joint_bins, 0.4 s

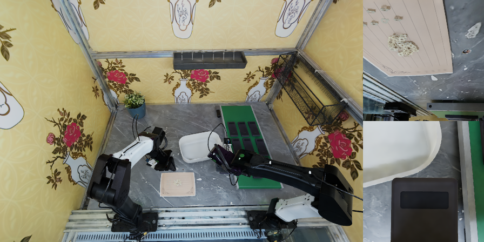R joints 53 81 54 -47 26 53, 231 -118 124, 51 -7 -86, -8 -100 3, 47. L joints -18 92 58 -58 35 -93, 216 133 98, -20 -53 -83, 96 -28 -6, 3. Camera -119 85 871, 64 0 -77, -2 -100 -2

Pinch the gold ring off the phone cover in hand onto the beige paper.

98 101 104 137 116 96 9 125 108 91 146 108 125 0
